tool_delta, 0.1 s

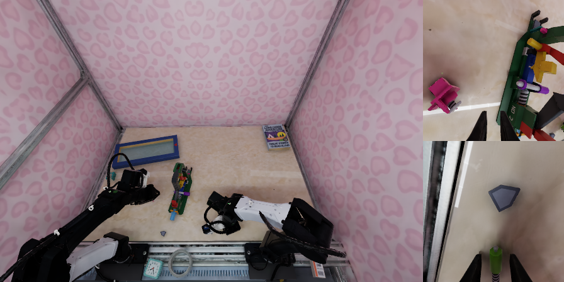R 51 866 220, -9 100 -3, -36 -1 93, 32. L -279 805 347, 37 84 39, 89 -44 10, 16. Camera 884, -1 77 64, 100 2 0

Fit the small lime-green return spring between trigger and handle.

R500500500500500500496 L500500500500500500499
